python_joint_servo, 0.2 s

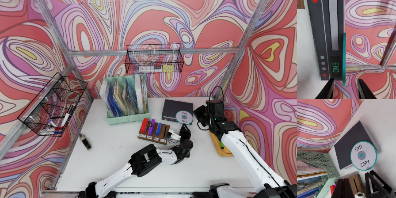R joints 8 72 62 -26 1 60, 383 -253 251, 81 11 -58, -43 -56 -71, 0. L joints -65 158 107 51 -57 -90, 394 -210 73, 99 -14 1, -1 1 100, 36. Camera -89 3 843, 70 3 -71, 1 -100 -3
right.servo_j([0.141, 1.251, 1.083, -0.462, 0.023, 1.042])
right.gripper.move(0.000)
left.servo_j([-1.137, 2.754, 1.874, 0.884, -0.989, -1.576])
left.gripper.move(0.036)

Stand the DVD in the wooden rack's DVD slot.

left.servo_j([-1.104, 2.798, 1.979, 0.803, -0.950, -1.576])
